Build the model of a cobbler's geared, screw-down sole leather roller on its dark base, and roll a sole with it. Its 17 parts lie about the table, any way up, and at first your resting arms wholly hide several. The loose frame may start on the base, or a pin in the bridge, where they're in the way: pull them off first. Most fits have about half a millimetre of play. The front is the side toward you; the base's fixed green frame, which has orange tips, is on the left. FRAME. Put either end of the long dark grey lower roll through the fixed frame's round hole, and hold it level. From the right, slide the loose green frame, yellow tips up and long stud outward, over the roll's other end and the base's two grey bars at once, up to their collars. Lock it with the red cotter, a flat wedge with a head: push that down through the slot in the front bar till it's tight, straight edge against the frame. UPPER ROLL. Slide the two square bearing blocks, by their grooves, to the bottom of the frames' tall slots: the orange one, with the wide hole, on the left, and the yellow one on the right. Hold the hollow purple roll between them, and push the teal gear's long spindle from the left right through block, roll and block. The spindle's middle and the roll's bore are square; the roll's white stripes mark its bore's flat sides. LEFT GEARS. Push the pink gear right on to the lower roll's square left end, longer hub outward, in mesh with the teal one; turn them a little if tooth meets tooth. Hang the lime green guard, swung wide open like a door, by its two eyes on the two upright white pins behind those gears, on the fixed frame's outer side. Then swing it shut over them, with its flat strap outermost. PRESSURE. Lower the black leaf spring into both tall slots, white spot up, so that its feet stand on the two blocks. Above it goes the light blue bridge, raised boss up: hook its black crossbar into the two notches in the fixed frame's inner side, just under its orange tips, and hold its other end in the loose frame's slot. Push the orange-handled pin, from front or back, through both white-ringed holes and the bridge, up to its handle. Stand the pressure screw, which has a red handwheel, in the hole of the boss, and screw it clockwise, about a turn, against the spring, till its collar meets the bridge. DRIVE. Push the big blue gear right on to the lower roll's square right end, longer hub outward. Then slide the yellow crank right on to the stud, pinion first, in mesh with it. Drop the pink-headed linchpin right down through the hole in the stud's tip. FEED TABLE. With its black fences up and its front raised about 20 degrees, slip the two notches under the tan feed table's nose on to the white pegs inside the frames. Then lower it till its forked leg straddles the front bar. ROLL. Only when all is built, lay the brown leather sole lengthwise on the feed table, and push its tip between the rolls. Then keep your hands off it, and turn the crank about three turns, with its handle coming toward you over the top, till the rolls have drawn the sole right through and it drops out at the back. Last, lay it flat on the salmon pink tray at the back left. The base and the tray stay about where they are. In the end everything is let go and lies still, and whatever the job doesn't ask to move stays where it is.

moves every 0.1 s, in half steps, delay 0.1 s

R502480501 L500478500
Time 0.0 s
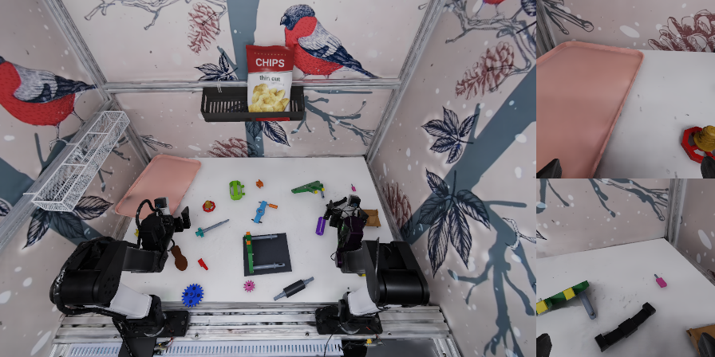C551 R577690378517520596598507481097 L412698377489533594599501511097

R502462501 L500458500
R500426496 L503420495
R498400495 L506394492501500498500
R483404493494496503500 L526400489489502494500
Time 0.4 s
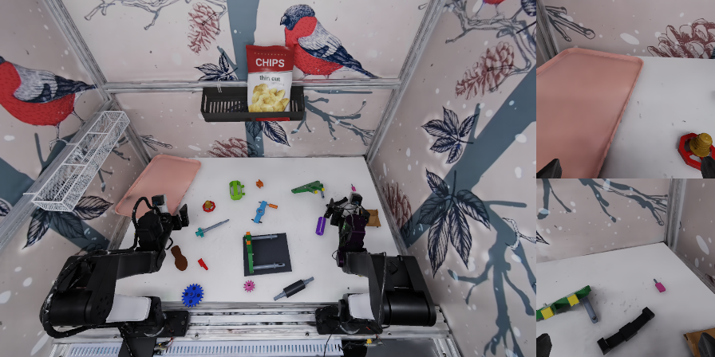C551 R577683377517518597598508481097 L412689376489530595599501511097

R465426493480494508500 L546424486474504489500
R443454488467490512500 L566452478461504484500
R431466481459490514500 L572468466452502484500
R429470463455492512500 L575470447449498485500
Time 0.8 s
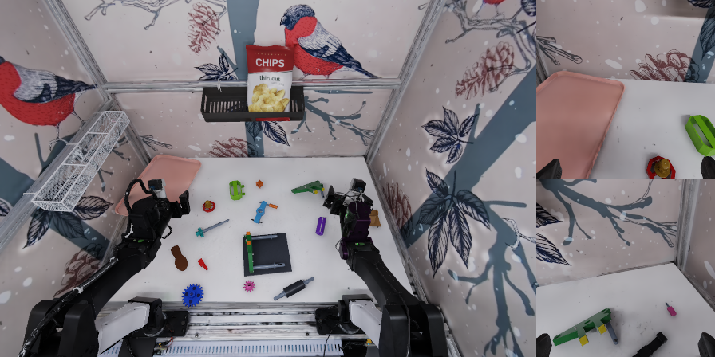C551 R571664377511519598599511487097 L422670376496532595600496506097

R431468450453494511500 L571464434448496486500
R437466431452494509500 L563458416448494491500
R443464416452496506500 L552454401450492496500
R455466397452496502500 L535452383452490504500
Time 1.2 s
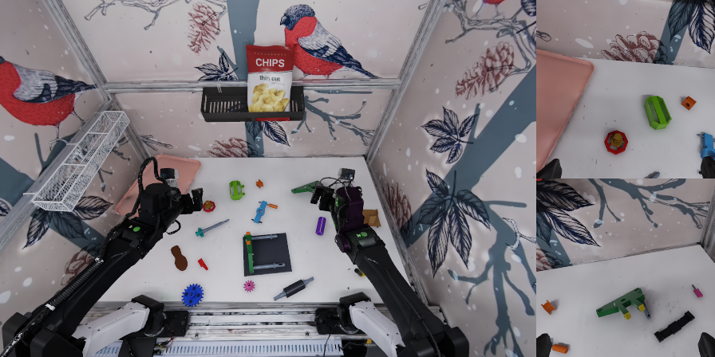C551 R556654372500536593599515495097 L439658369505550587599489501097

R466466385453498495500 L520452373454488510500
R489466370455500490500 L492452365459486517500
R506466361456500486500 L471452362464486522500
R534468355460502481500 L447460373468486526500
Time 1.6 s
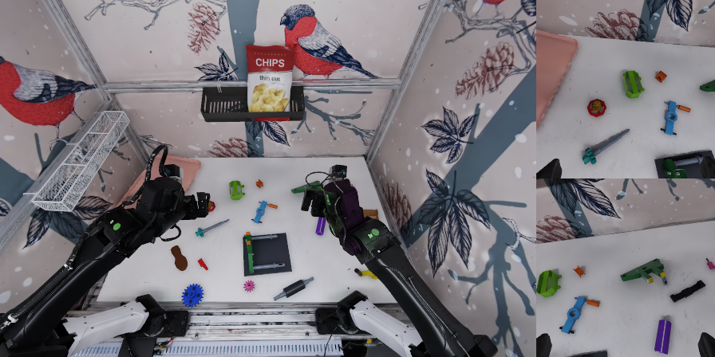C551 R545644357491552585599516501097 L449644352508563578599489499097

R555468353464502479500 L432462385476486528500
R574476365468504474500 L426476409481486528500
R587480378474504473500 L427484428486486527500
R589490404480506474500 L440496455491488522500
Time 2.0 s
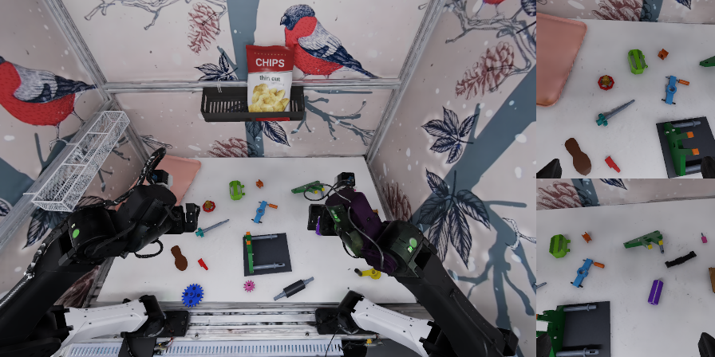C551 R546635336488564576599512506097 L446636335504570571600495499097

R587496430484506478500 L454500476495488518500
R570504458490508481500 L465504488498490512500
R549502476496506486500 L473498495500492509500
R530500486498504490500 L480496496502494505500
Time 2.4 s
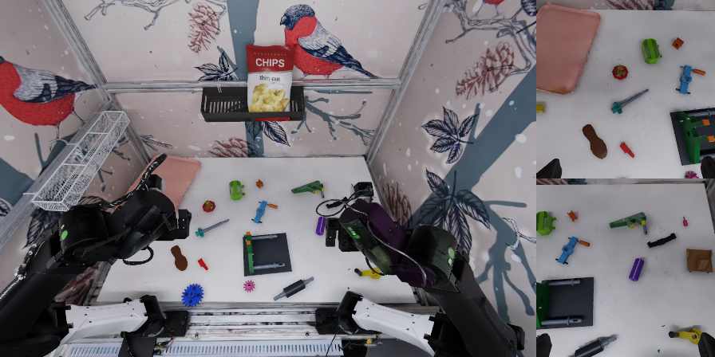C551 R555634326492570571600505506097 L442636331498573569600501502097

R520496492501504494500 L481494497503494506500
R518494496502504496500 L485494499503496504500
R515492497 L489494499
R514492499 L493496501
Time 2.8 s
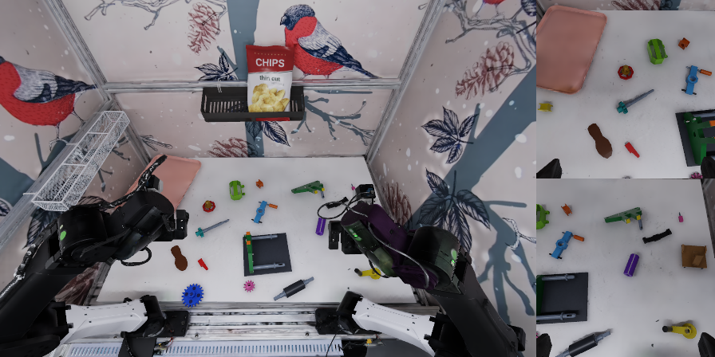C551 R557635325494571570600503506097 L440636331495572569600503504097

R512494499
R510498498
R507500499
R504500497
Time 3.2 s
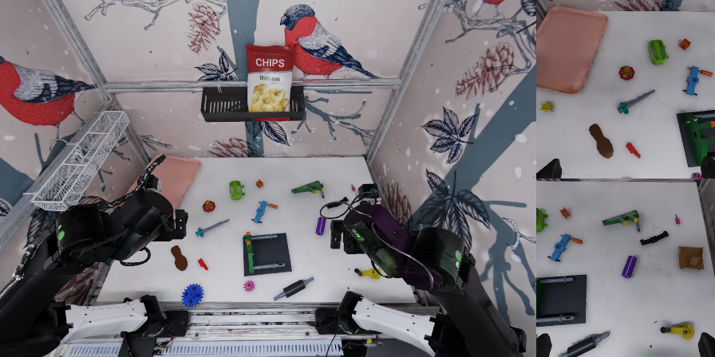C551 R558634325495570571600503505097 L439635331495572569600504504097

R503502499
hold
hold
hold
hold
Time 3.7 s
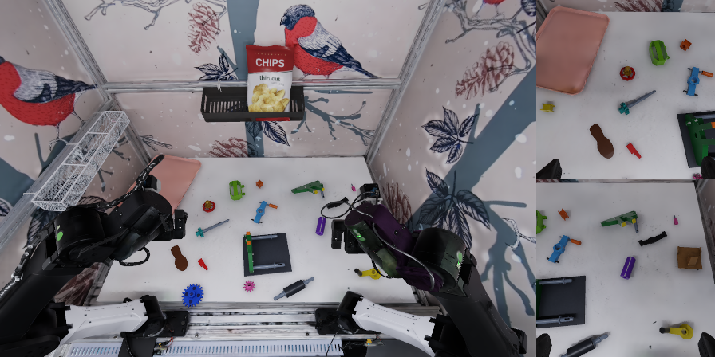C551 R558634325495570571600503504097 L439635331494572569600504504097

hold
hold
hold
hold
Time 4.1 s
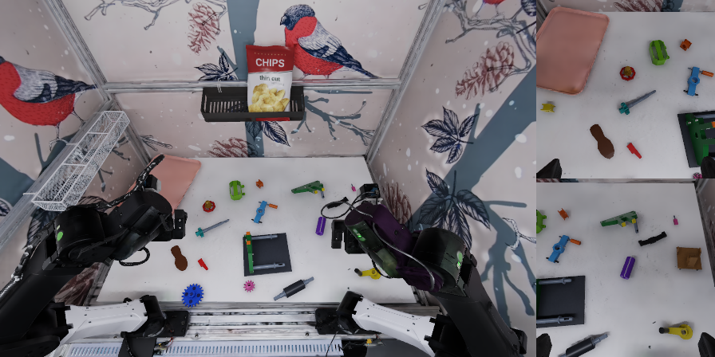C551 R558634325495570571600502504097 L439635331494572569600504504097

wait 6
R497514496494490490500
R496526495490480481500
R490542493483462468495
R485552490479446462495
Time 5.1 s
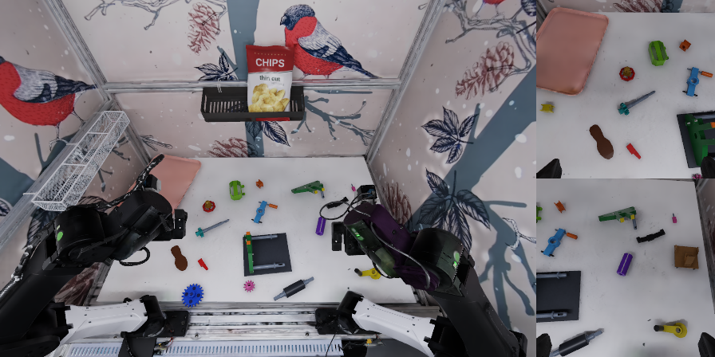C551 R559636325497573569600496508096 L439635331495572570600504504097

R473556490478430461492
R463556492477418463495
R452558502478410468493
R443560509480404474495
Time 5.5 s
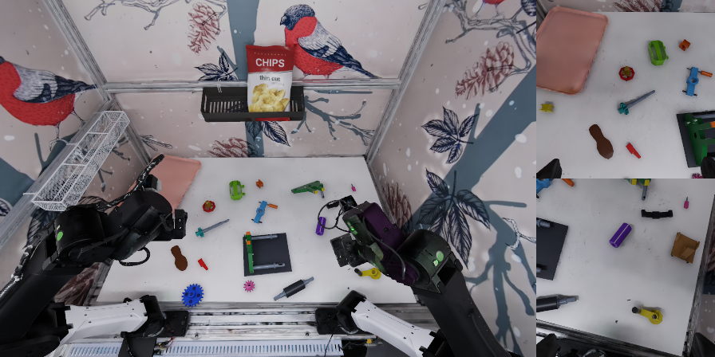C551 R559648322499584555591478536087 L439635331495572569600503504097

R435566516482400479491
R430570522482398486494
R426578529483396493490
R424586532483396498493
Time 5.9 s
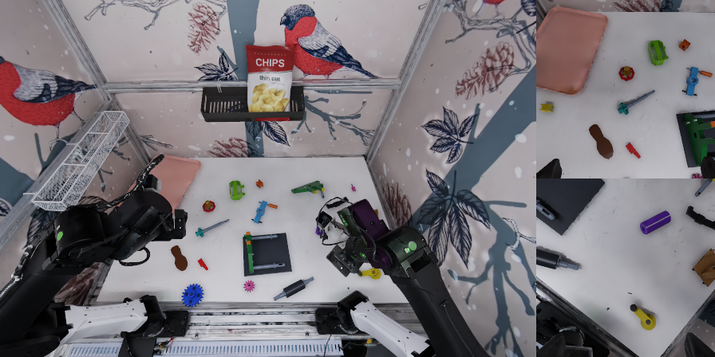C551 R554661321492592537564476573076 L439635331495572569600503504097

R423596530483396507488
R423600525484396514492
R426608515486398522493
R428610507487398529500
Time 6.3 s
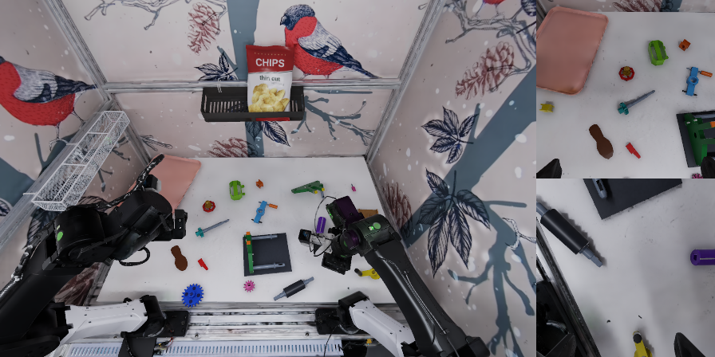C551 R547679321483598513524491597063 L439635331495572569600503504097

R432612491491402538500
R436610480492406545500
R439600470496416550500
R440592468498426551500
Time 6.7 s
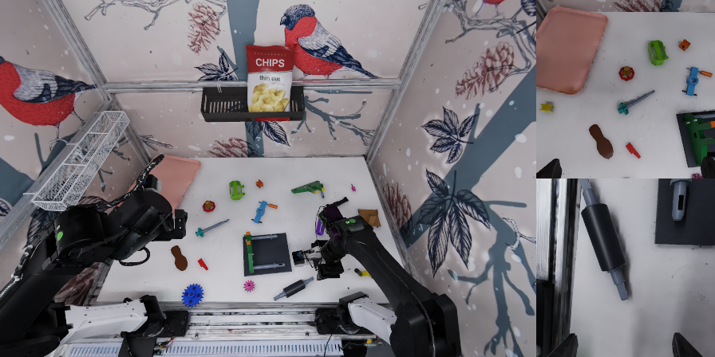C551 R541700316471595488480507598061 L439635331495572569600503504097

R442574481505450541500
R446558494510470532500
R457530509512484524500
R466510514509492518500
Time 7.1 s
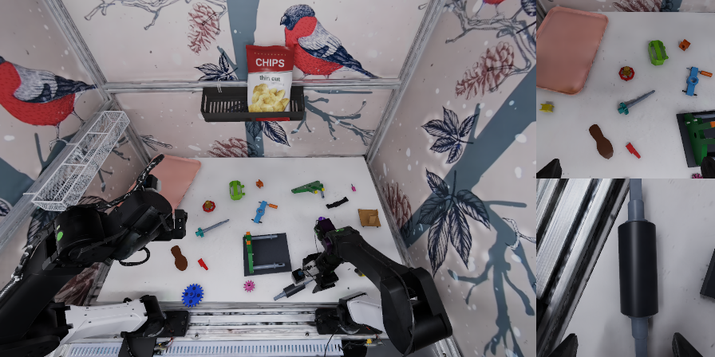C551 R536713310463590477457505590061 L439635331495572569600503504097

R474500511506496514500
R480498503501498512500
R483498498499498511500
R484498496497498510500
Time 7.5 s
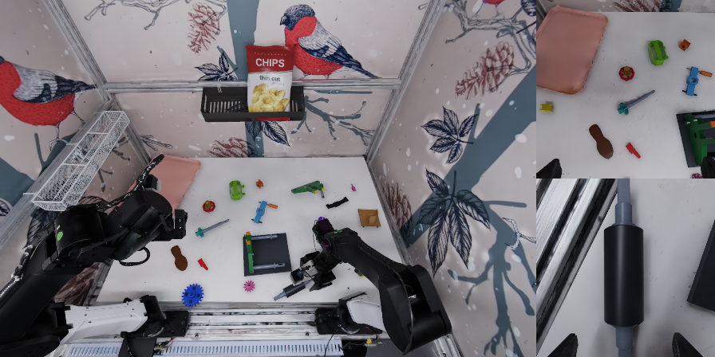C551 R534714312460589480455500589061 L439635331495572569600503504097

R487498495498498508500
R491498495497498505500
R495500497
hold
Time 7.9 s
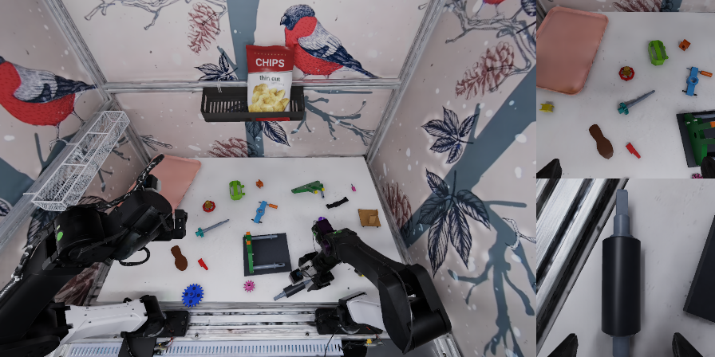C551 R532714312457588479454499589061 L439635331495572569600503504097

hold
hold
hold
R494512494491500495500
R488522489484500492500
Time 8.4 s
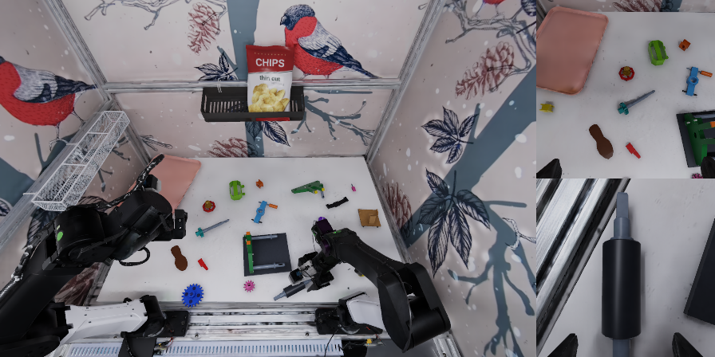C551 R532714311457587478454499589061 L439635331495572569600503504097

R486526488482500491500
R488522496490504493500
R489516503497506496500
R491516504501508498500
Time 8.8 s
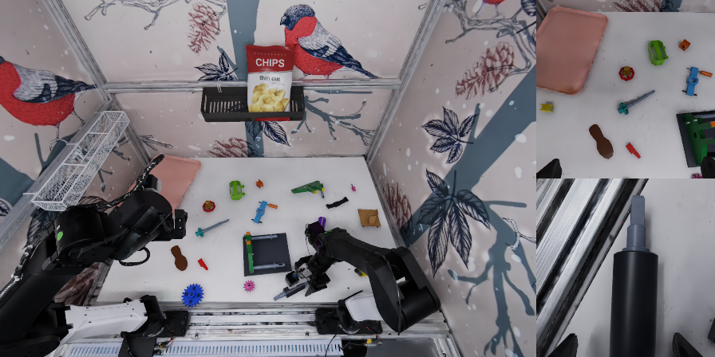C551 R530718309460587470451508587061 L439635331495572569600503504097

R493518501499506497500
R494516499499506497500
R493514501499506497500
R493516501501506498500
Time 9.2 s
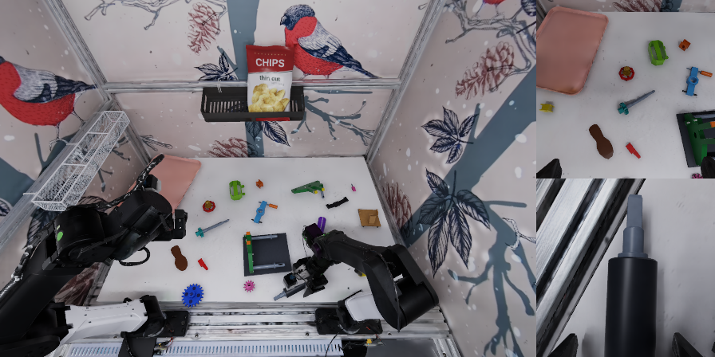C551 R529720308460587470452508587061 L439635331495572569600503504097

R495512502498506499500
R496508503498506499500
R498504504499506497500
R501504503499506497500
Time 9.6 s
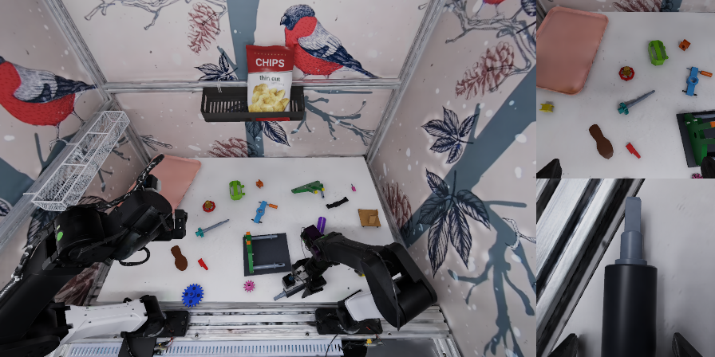C551 R528721308460587471452507587061 L439635331495572569600503504097

R504504502
R504504502
R504504502499504497487
R504504502499502497487
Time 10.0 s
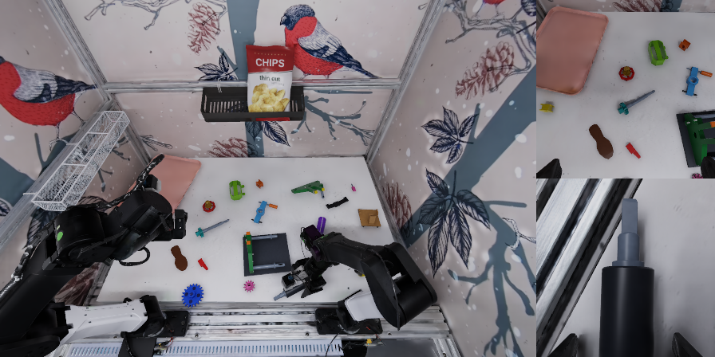C551 R527721308459586471453507588058 L439635331495572569600503504097

R505504498499502497492
R506502497
R506502497
R506502497
R506502497497500496490
R506502497497500496490
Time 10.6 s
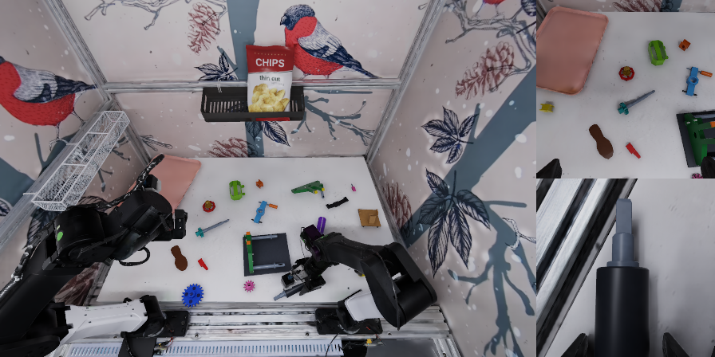C551 R527722309459587472454507588045 L439635331495572569600503504097

R506502497497500496494
R506502494
R506502494
R506502494
R506502494497500496463
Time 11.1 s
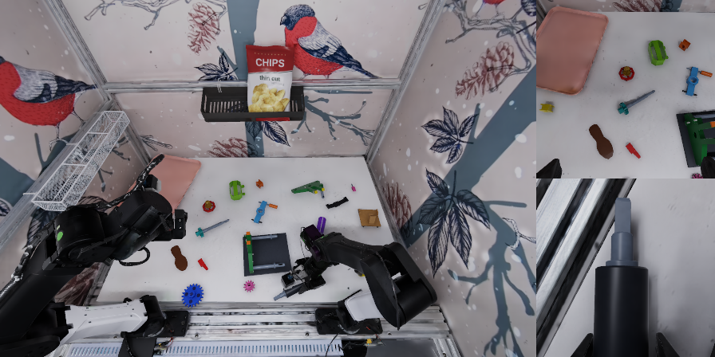C551 R527722309459587472454507588038 L439635331495572569600503504097

R505502496497500496463
R505502496499500497469
R505502496499500497469
R505502496499500497469
R505502496
R505502496
R505500496
R505500496
R503500495
R503500495
R503500495
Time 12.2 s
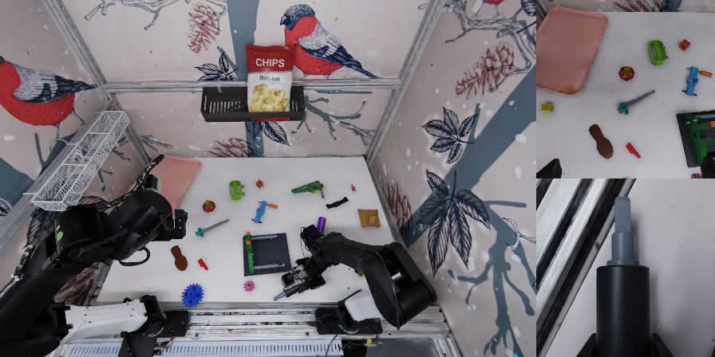C551 R527722309459587472454507589032 L439635331495572569600503504097

R503500495
R502488496
R504476497
R502462501
R494450508
R481432519506498510490
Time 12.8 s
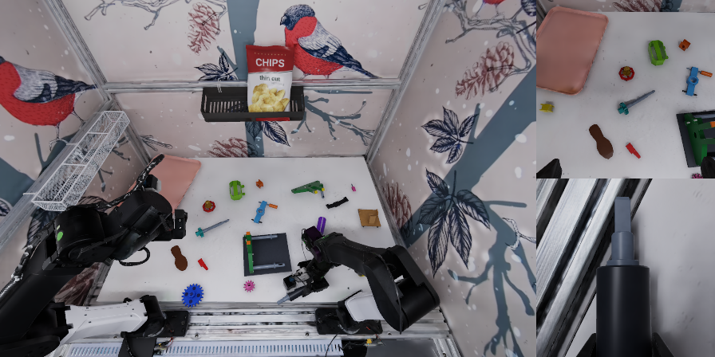C551 R531721305465588468455514588032 L439635331495572569600503504097

R471416530510500515490
R463398548500508513490
R459388560488518510490
R451416592470534502490
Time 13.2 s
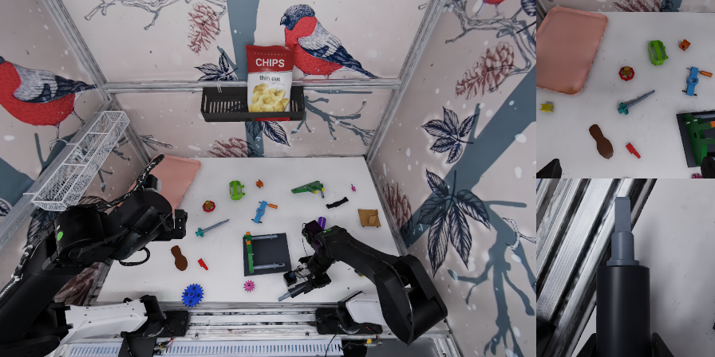C551 R531711308466589468456515589032 L439635331495572569600503504097

R447454612454548498490
R443492633447552497490
R435506649451554499490
R424510639468540506490
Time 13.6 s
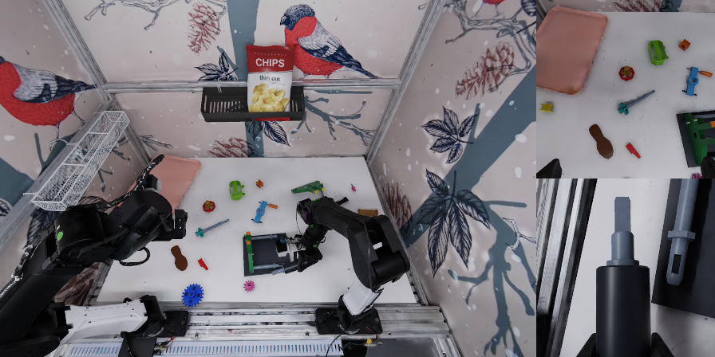C551 R527709325468583454478541589032 L439635331495572569600503504097

R416510621483530511490
R414504568492518516490
R413498531497512519490
R427488514500508521490
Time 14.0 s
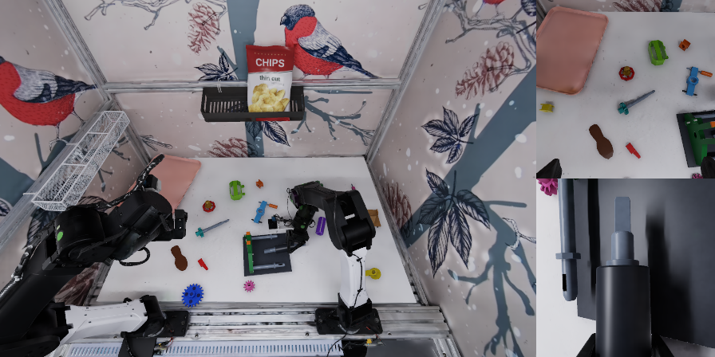C551 R520715340466579449493552585032 L439635331495572569600503504097

R440484520505508521490
R454484528507508522490
R459484530507506522490
R462484530507506522490
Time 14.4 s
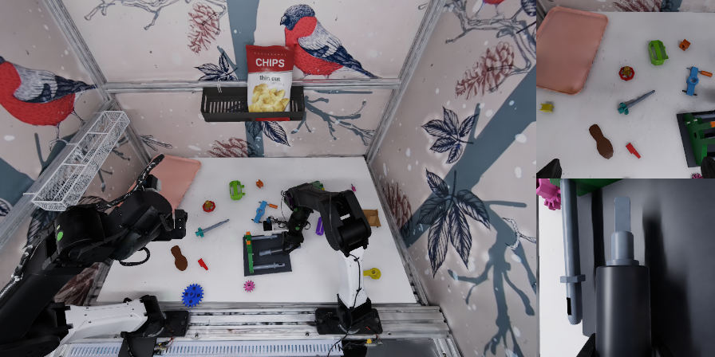C551 R517716339466578448494554584032 L439635331495572569600503504097

R462484530507506522490
R464482526507506522490
R471484521505504516490
R481490510502502513490
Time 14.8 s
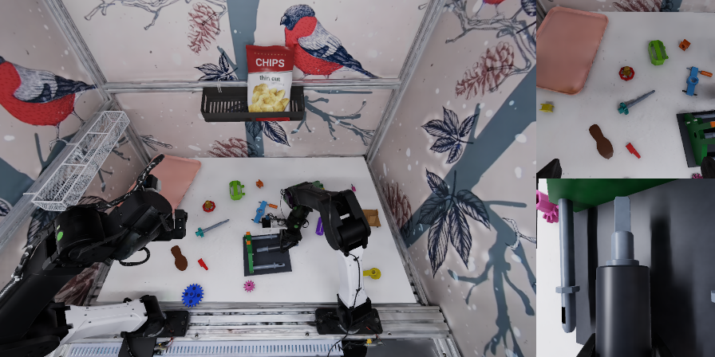C551 R514715342461578450492551586032 L439635331495572569600503504097

R489494503501502507490
R496498500
hold
hold
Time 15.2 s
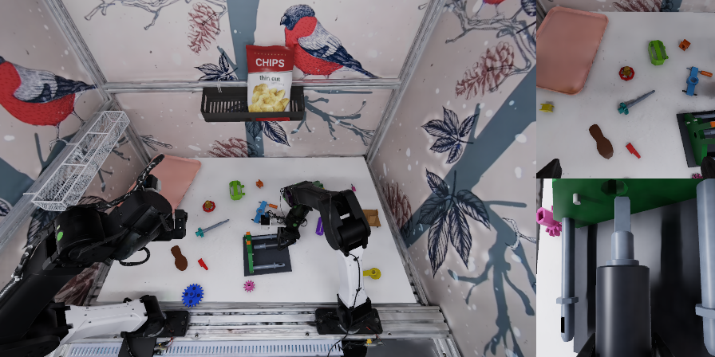C551 R511713343457576451491550586032 L439635331495572569600503504097

R504502497
R504502497
R504502497
R502502496
R502502496
R502502496
R504502497
R504502497
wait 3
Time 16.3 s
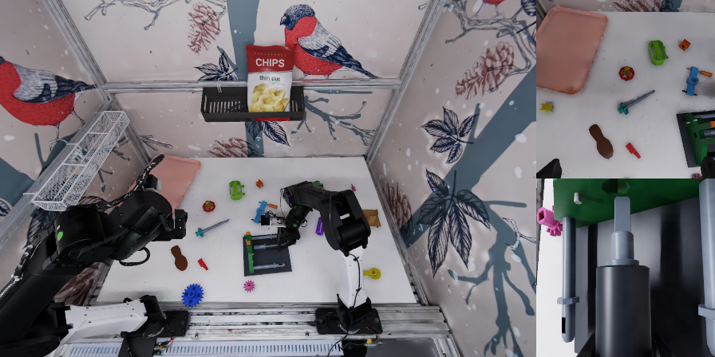C551 R512714343457576451491551586032 L439635331495572569600503504097

hold
R497498496
R495494493
R495494493
R494492494
R494492499
R496490500
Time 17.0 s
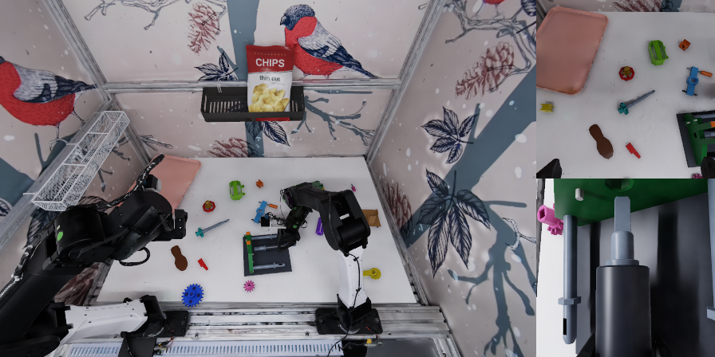C551 R512714342458576450491551585032 L439635331495572569600503504097

R496490500
R496490500
R496490500
R497492501
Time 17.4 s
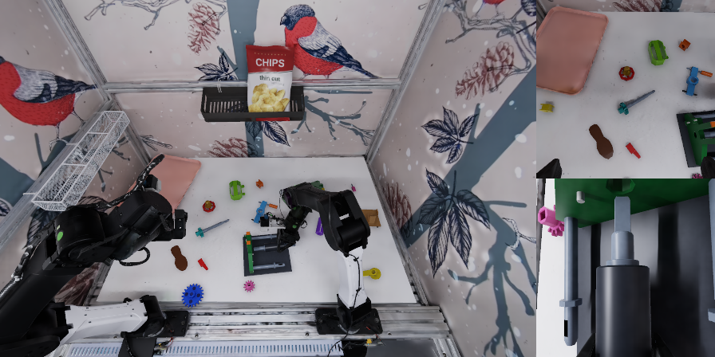C551 R511714341458576451491551586032 L439635331495572569600503504097

R499496502
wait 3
R497500501
R495500502
R493500501
R490500502
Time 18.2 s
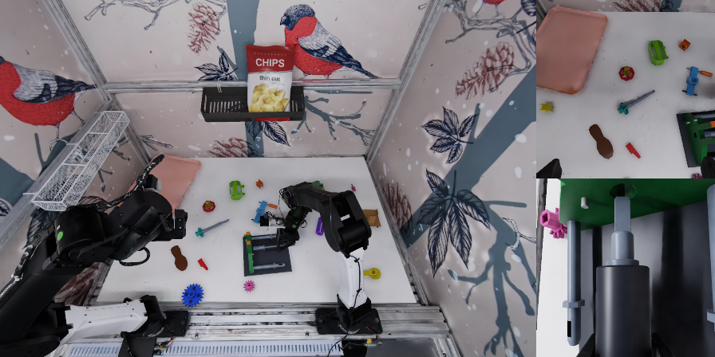C551 R511713341458576451492550586032 L439635331495572569600503504097

R487500502
R485500503
R486500504
R490500506
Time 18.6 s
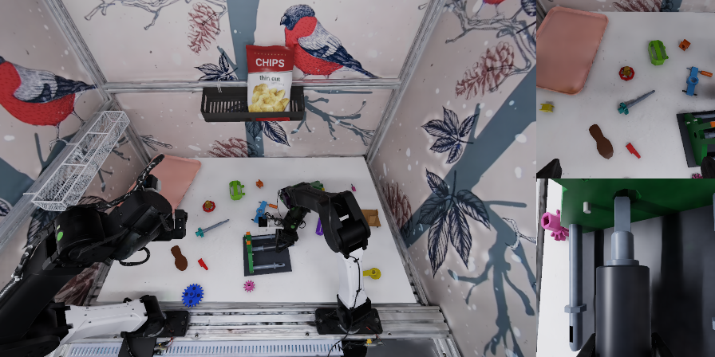C551 R510713341458576451492551586032 L439635331495572569600503504097

R490500506
R490500506
R490500506
R490500506
R490500506
R493500505
hold
